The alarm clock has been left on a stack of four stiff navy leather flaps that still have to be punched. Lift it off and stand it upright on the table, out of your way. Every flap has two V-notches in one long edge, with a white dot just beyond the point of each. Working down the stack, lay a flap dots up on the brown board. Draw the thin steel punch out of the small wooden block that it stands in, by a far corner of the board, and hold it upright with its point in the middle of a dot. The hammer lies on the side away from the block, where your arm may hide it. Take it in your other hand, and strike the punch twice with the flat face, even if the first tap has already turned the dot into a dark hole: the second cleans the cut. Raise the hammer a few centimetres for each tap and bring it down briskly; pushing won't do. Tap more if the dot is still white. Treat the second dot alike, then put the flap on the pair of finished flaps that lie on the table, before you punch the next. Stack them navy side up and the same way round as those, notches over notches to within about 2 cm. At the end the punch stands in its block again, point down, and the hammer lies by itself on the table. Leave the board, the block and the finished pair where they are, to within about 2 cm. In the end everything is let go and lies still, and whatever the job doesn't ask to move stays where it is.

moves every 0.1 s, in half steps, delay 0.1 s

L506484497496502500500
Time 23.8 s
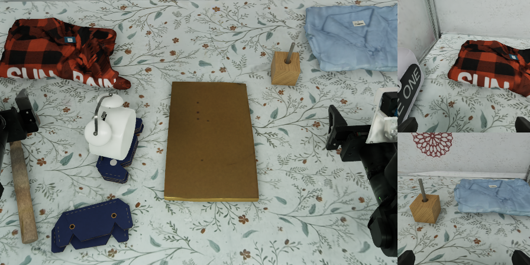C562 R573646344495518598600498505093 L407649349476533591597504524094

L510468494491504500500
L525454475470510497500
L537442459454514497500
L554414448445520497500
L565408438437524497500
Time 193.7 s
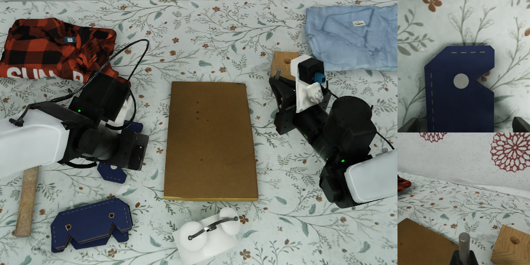C562 R535646359453512588588500547006 L462672332510594533597498475089

L491504504503494506500
L494504503502496505500
L496502500
hold
hold
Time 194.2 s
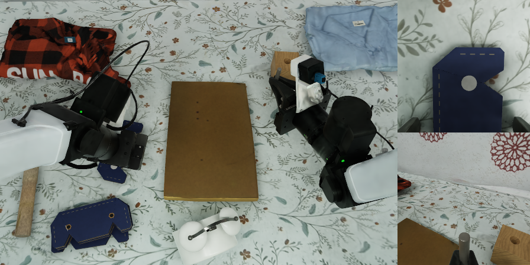C562 R535646359453512588588500547006 L461673333506594534597501478089

hold
hold
L503500499500500500460
L501502498500500500460
L500500500500500500469
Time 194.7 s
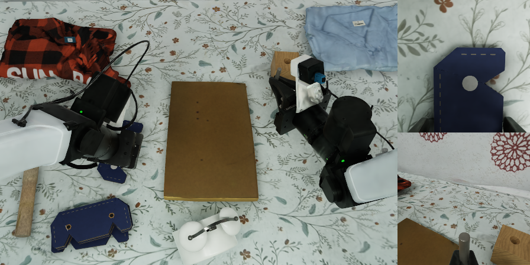C562 R535646359453512588588500547006 L461673333506594535598502478066

L500500500500500500481
L500502500500500500481
L500502500500500500481
L502478505504500497490
L505456512507500495490
L503440506505500496490
L500422500504500497490
L528424516501492498490
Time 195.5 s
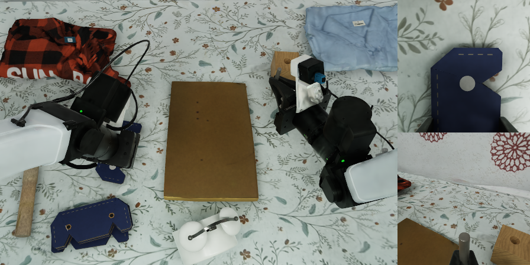C562 R535646359453512588588500547006 L460671332506594534597502478060

L552438529500482500490
L590456543500476500490
L606478548496470503490
L610486545494470503490
L610482545494468506490
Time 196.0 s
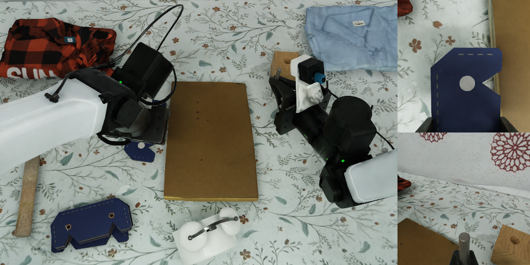C562 R535646359453512588588500547006 L478663341504594535599501485060

L610476552499474502490
L612474558503478499490
L565502536502484501490
L522528514500488504490
L483544493496490507490
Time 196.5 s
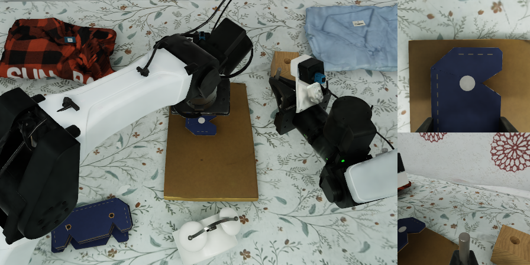C562 R535646359453512588588500547006 L503661352503593537600498495060

L481548496496494507490
L486542501497496505490
L493532505
L493516508
L493512508
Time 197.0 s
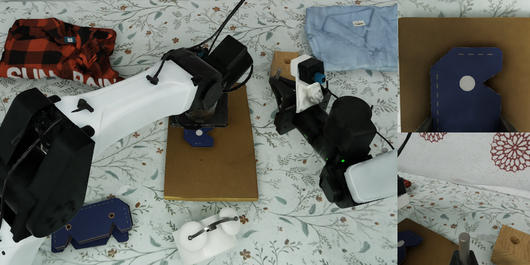C562 R535646359453512588588500547006 L501668350499594534600502498060

L493512508
L493512508
L492512507500498500521
L492512507500498500521
L493512508500498500517
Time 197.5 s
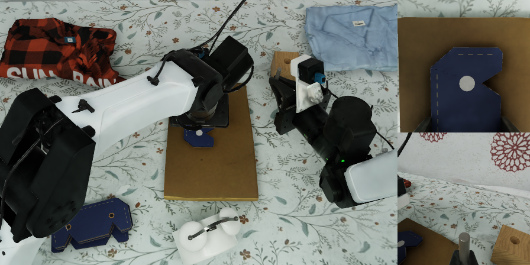C562 R535646359453512588588500547006 L501668350499594535600502498071

L493508505
L495486504502498501500
L498464503503500499500
L495438497
L493412492
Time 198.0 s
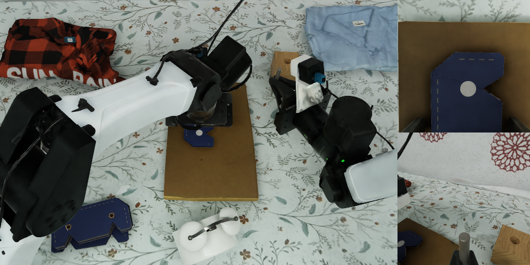C562 R535646359453512588588500547006 L501669350499593536600501498080

L494384494505500496500
L495362497509500491500
L450374491512502491500
L404394483511506492500
L357424473512506495500
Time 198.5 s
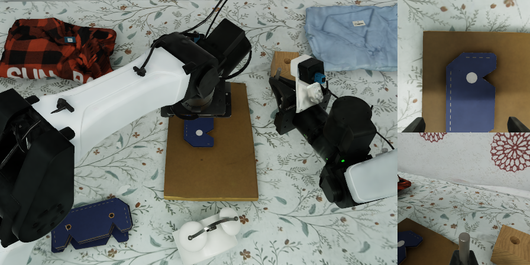C562 R535646359453512588588500547006 L497658349499593536600501499080

L347440479516508495500
L355452481524508493492
L367456483532508492492
L372460484538510494489
L369464484540510495493
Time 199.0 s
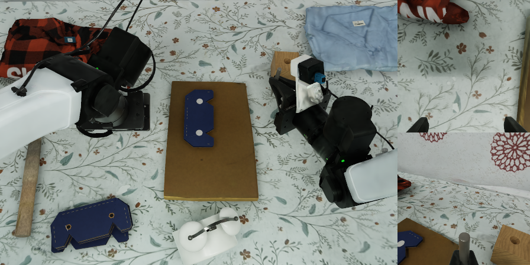C562 R535646359453512588588500547006 L461655340495592540600504503071

L368466486539512496489
L369468489540514497492
L371470490540508497490
L372472488539504499493
L417492502531506499495
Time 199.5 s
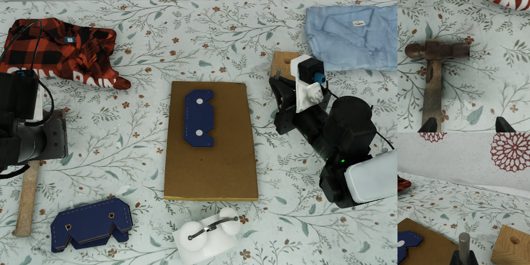C562 R535646359453512588588500547006 L428658331493585552599503510056

L459512512521510500500
L501524523516516500500
L513528526514516499500
L512528523513512498500
L510528519513510498500
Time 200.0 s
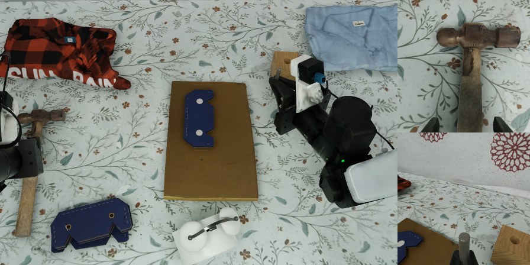C562 R535646359453512588588500547006 L418667328492583555599503510053

L509518517512508500500
L507512516510508499500
L509492521512506500500
L507492516508506498500
L507492508505506498500
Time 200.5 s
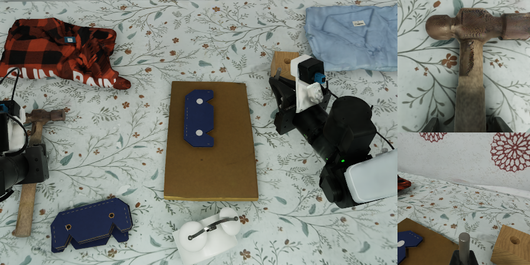C562 R535646359453512588588500547006 L418673329493583556600502509053

L508492507505506498500
L509492505504506500500
L509492505503506499500
L507492504503506499500
L507492504
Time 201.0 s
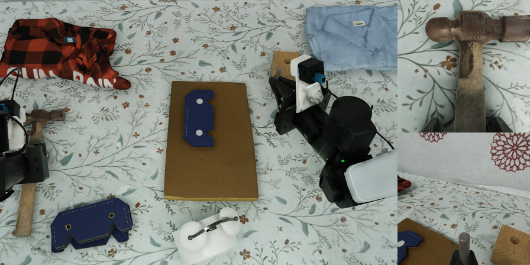C562 R535646359453512588588500547006 L418673329493582557600502509053

L505492503
L503492504
L503492504
L501492503
L501492503
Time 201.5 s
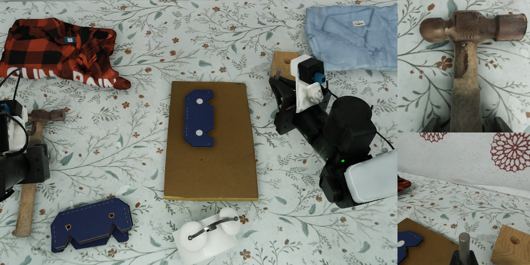C562 R535646359453512588588500547006 L419673329495582557600502507053

L499494502
hold
hold
hold
L499502502500500500473
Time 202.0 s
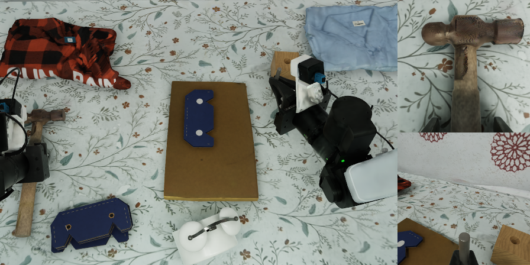C562 R535646359453512588588500547006 L419672329495581558600502507053

L498502503502498501473
L499506502500500500460
L500510500500500500473
L500510500500500500478
L502508501500500500478
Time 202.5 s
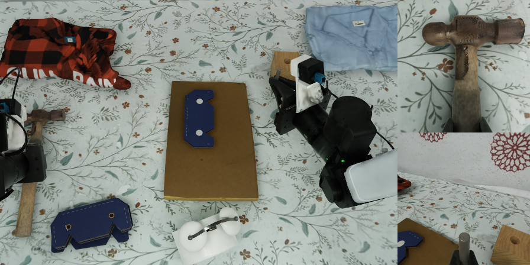C562 R535646359453512588588500547006 L419672329494581558600502507023

L502508501500500500478
L500510500
L499488506503498499490
L499468513507498499490
L502448508504498500490
L505432503502500501490
L509388517516506511490
L515348538534516521490
L525306553556530538490
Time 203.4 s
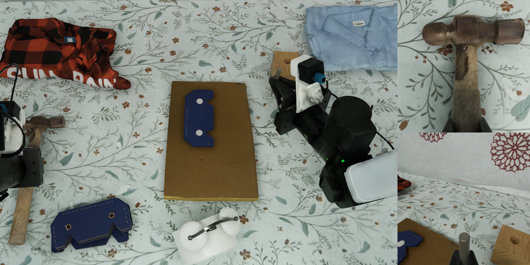C562 R535646359453512588588500547006 L420668324495585553600504505023

L530284560569542552490
L538292555575548558490
L541306550574548560490
R493500496500498500494 L547322551580546558490
R483500493 L555324558591546555490
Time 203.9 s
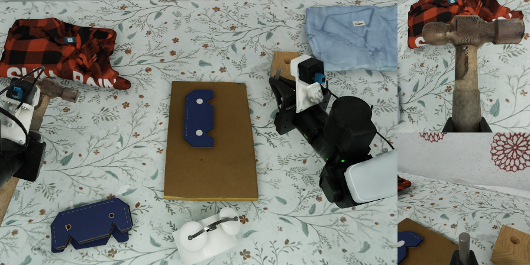C562 R535646359453512588588500547006 L428643327495566575592533477023

R458502481502492501494 L563342560594548553490
R439502470501488503494 L566356558595546551490
R418502461501484503494 L572356552596548549490
R408504456499482502494 L578348546598550546490
R401502456501480503494 L582342541600554542490
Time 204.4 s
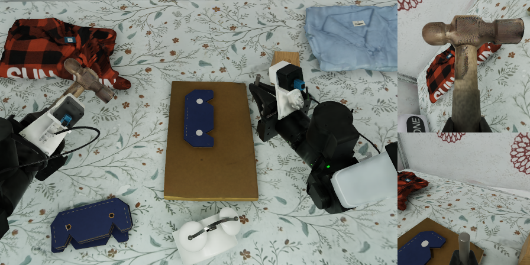C562 R523646354445512583583499555006 L439637332507541591561570463023

R398500457501480503494 L589338534602558539490
R401500461503480504494 L592340524600562538490
R401496461503480504494 L594344516600564538490
R436512471503488504494 L591340514599564537490
R469528482501496503494 L589340513598562534490
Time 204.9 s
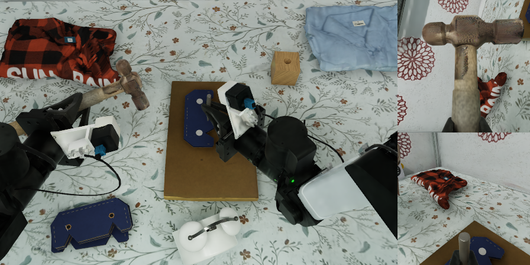C562 R501647343431512572572499569006 L453633337535520592522593471023

R497536496 L572344515592554528490
R506532501499504502494 L563340519587546521490
R508512502 L545350514577534511490
R506498501 L533370507563526503490
R506494501 L520390502550516496490
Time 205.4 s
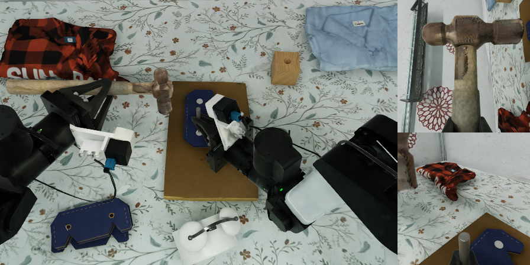C562 R498654342430514570571499570006 L464626340559508581496600493023

R506496501 L512400502542510494490
R506500501 L506400506540506490490
R507502499 L505400507537504486490
R507504499 L502398508537502486490
R504504500 L502400508536502485490
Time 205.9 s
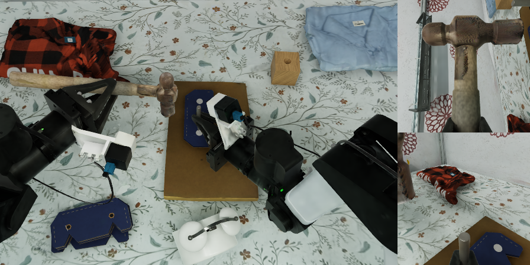C562 R498653342430511571571499570006 L466625340563506578493600499023

L501406507533502486490
L501422503527502488490
L499444497521500491490
L500464496514500492490
L499476497510500494490
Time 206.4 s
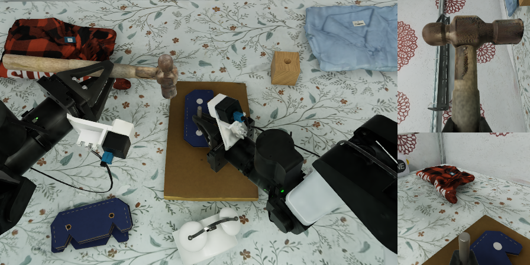C562 R499653342431512571572500570006 L466616341564494577497599510023

L499484497506500497490
L498494499
hold
hold
L497504501
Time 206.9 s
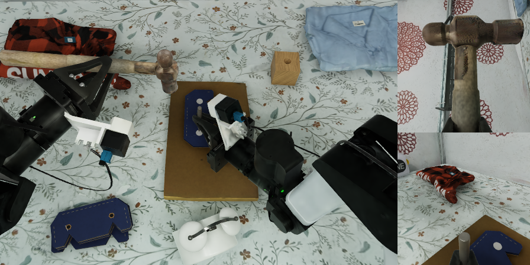C562 R499653342431512571572500570006 L467613341564489576499599514023

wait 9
L506502501500498500490
L510500503503496499490
L526496507508494498490
L540494511515492497490
L559502513517496498490
L567504515517498498490
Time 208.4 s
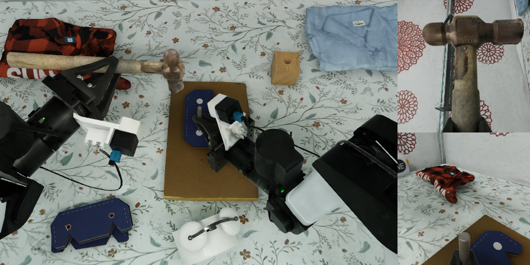C562 R499653342431512571572500570006 L470614341563489577500599515023

L553514511514498499490
L539524508512496500490
L522520505510496499490
L516516504509496500490
L511500501510498499490
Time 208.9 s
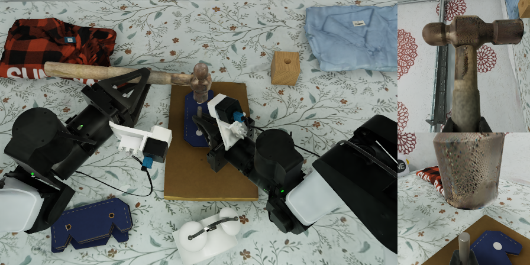C562 R499653342431512571572500570006 L480623343564491576498599513023

L507490499511498497490
L506488497511500497490
L506490497510500499490
L508494498507500499490
L508496498507500499490
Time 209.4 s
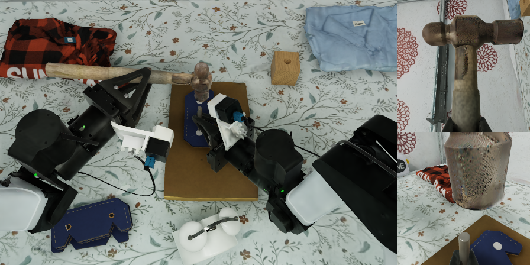C562 R499653342431512571572500570006 L480623343563489577498599515023

L505496498507500499490
L503496499
L500494500
L500494500
hold
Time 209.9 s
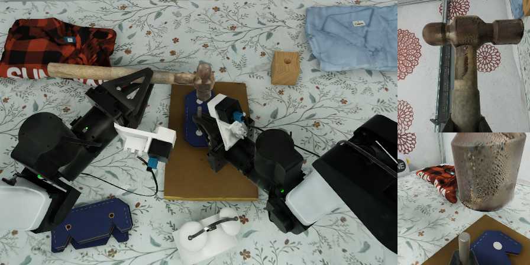C562 R499653342431512571572500570006 L481622343563487576499598518023

hold
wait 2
R505540496489500491494 L501504498
R509578491477500483494 L500506496
R509574491479500484494 L500506496
R507560492482500488494 L499506497
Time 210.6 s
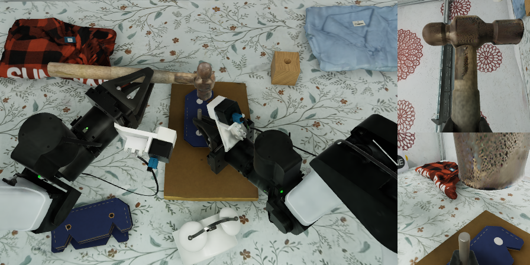C562 R499655342431514571572500570006 L481622343563486576499598519023

R505560491480500487494 L497598496471500516490
R505560491480500487494 L494690494442500530490
R507556492482500488494 L492672489446500527490
R507554492482500488494 L487620482460500519490
R507550492484500487494 L491492483498500503490
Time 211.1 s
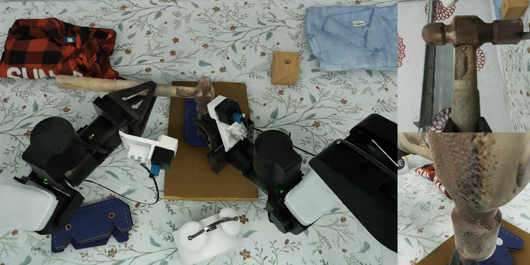C562 R499655342431514571572500570006 L481632343563495577495599510023

R505546491486500488494 L495400488526500490490
R506544494485500489494 L496390486530502487490
R506540494485500489494 L496388486533502486490
R506538494487500490494 L498536495489502508490
R504534493487500490494 L500684500444502531490
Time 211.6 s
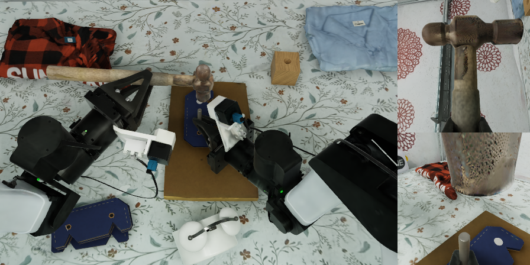C562 R499655342431514571572500570007 L480622342563485577499598519023

R504532493489500491494 L497682496442502530490
R503528495489500491494 L493646487452502524490
R502514497496500495494 L494502485495502504490
R501498498500500500494 L499422490520502493490
R501482498 L499402493523502492490
